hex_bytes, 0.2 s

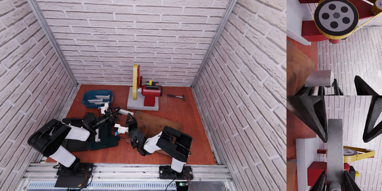R -66 716 423, -27 2 96, -4 -100 1, 27. L -133 700 449, 83 -5 56, -3 -100 -5, 64. Camera 887, 3 76 65, 100 -3 0

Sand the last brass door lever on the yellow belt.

7F67FF7F97F77FF807FFF7FE7F07FF814802807322
